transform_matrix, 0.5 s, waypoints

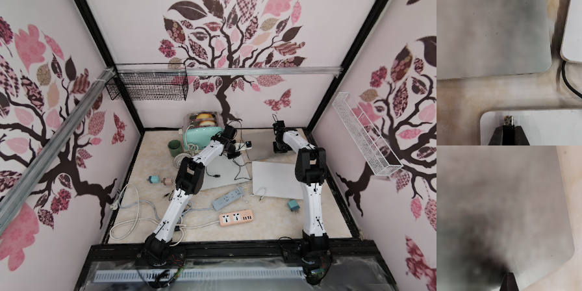R 535 -340 29, 25 -37 -90, -15 -93 34, 0. L 514 -64 41, 28 -54 -80, -96 -11 -26, 10. Camera -123 63 877, 64 -1 -77, -2 -100 -1
right matrix: 0.957 -0.153 0.246 0.535 -0.053 -0.927 -0.372 -0.340 0.285 0.343 -0.895 0.029; gripper: 0.000
left matrix: -0.056 -0.959 0.276 0.514 -0.837 -0.106 -0.537 -0.064 0.544 -0.262 -0.797 0.041; gripper: 0.010

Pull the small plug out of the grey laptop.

right matrix: 0.954 -0.150 0.259 0.537 -0.054 -0.938 -0.343 -0.336 0.294 0.313 -0.903 0.030
left matrix: -0.087 -0.949 0.304 0.518 -0.817 -0.106 -0.566 -0.072 0.569 -0.297 -0.766 0.056; gripper: 0.006
